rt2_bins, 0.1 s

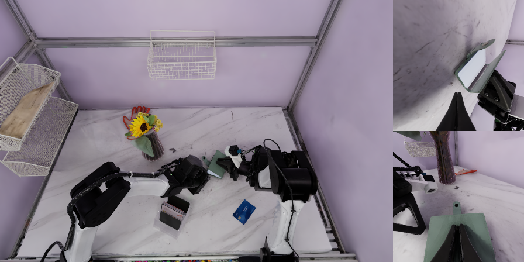R 386 -169 55, 45 86 -25, 88 -47 -3, 5. L 324 -113 34, 42 -57 -70, 48 -52 71, 0. Camera -115 -65 882, 63 -1 -78, -2 -100 0

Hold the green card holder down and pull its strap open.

0 128 128 127 130 128 127 249 128 128 128 128 128 128 254
